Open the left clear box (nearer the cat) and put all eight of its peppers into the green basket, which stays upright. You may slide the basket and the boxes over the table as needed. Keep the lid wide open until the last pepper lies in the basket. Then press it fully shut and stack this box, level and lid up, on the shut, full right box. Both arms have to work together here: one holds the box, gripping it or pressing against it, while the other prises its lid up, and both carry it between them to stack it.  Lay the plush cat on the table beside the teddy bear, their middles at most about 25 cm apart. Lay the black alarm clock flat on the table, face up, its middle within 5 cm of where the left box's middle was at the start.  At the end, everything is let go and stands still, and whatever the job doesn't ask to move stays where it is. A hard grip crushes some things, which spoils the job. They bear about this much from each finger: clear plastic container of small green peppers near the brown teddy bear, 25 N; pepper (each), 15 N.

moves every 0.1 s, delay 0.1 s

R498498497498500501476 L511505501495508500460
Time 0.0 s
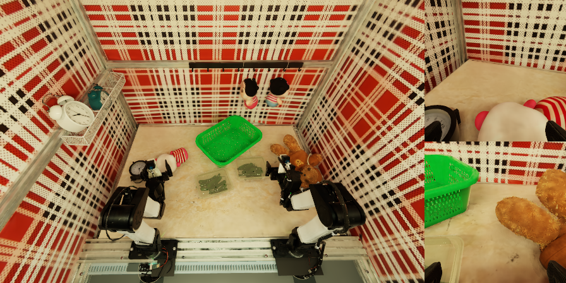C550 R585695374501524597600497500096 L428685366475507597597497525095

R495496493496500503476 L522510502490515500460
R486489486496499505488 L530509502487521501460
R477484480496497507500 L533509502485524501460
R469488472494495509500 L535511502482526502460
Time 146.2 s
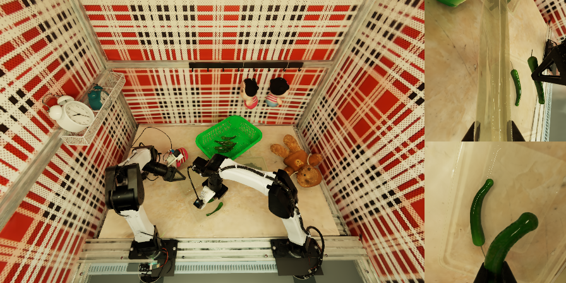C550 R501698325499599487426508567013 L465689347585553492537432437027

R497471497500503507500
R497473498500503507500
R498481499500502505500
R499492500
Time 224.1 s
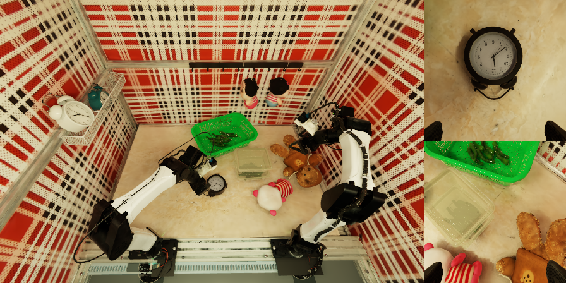C550 R592647371452575546570501571094 L488683338538590521554497416094

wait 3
L506502500501498500494
L512503500501495500494
L531507494502496500488
L548512488502497499488
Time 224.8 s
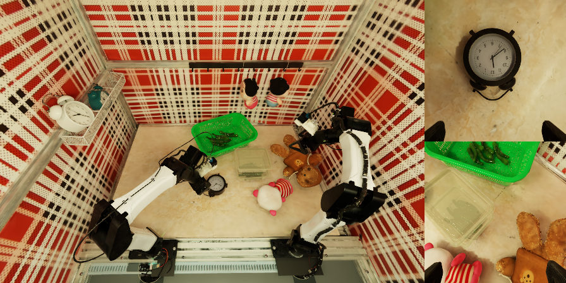C550 R592647371452575546570501571094 L490683337538590522555496417087

L564519481502499499488
L572524480502498499488
L577524480503498499488
L580521481504497498488
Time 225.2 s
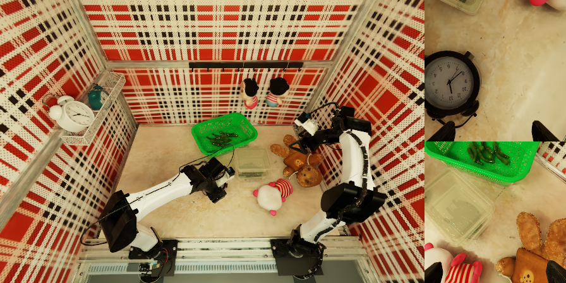C550 R592647371452575546570501571094 L510688327539590518549496413069

L580519483504497497488
L579520482504498497488
L568523489504498497488
L557527494503498498488
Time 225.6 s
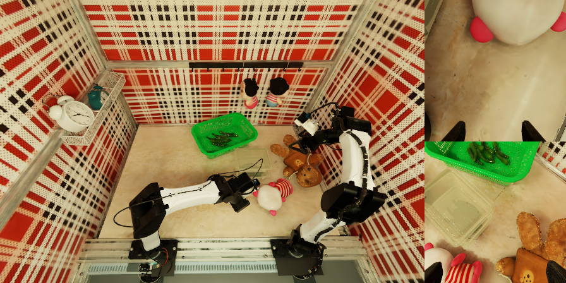C550 R592647371452575546570501571094 L536694318542589517544496410051

L541533504503496499491
L533539510503496500500
L526536512503496500500
L523531511503497500500
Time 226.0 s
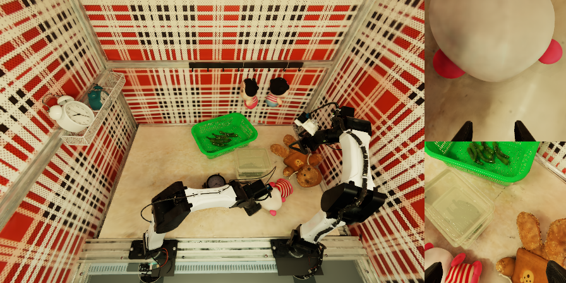C550 R592647371452575546570501571094 L549703318542589517544496410040

L522520511503497500500
L521512511503498499500
L520509511503498500500
L516510511502498501500
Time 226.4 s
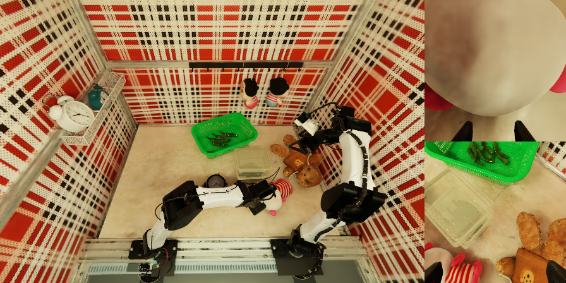C550 R592647371452575546570501571094 L555707320544588518545496411040

L514513510502498502500
L510515508501498504500
L505517505501498504500
L501517504501498504500
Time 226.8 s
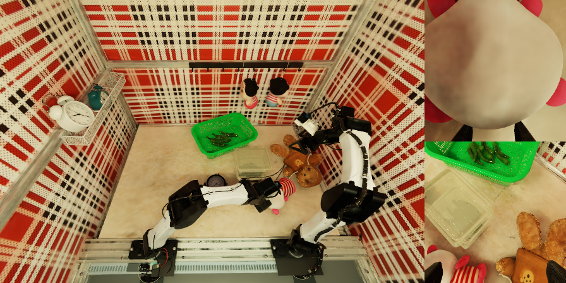C550 R592647371452575546570501571094 L562705323546587519545495411040

L491515499501498505500
L485513495501498505500
L473505490500498506540
L462495486500498506540
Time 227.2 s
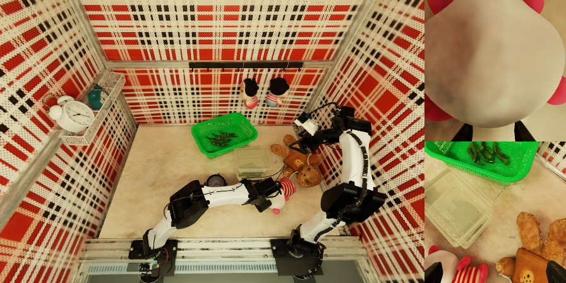C550 R592647371452575546570501571094 L560707322544588518545496411049

L461467486501497503536
L464446486502497500516
L469441487503498500509
L468449486502498502500
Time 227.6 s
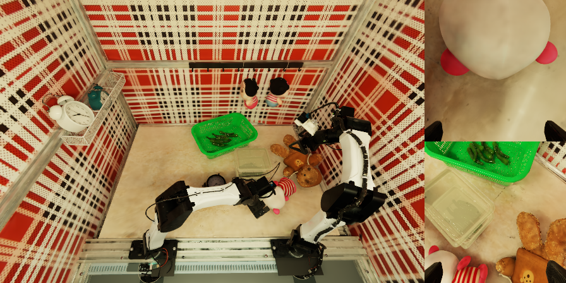C550 R592647371452575546570501571094 L551695319544588518545495411094

L473471487501498505500
L479483491501498505500
L487494495501498505500
L492499498502498503500
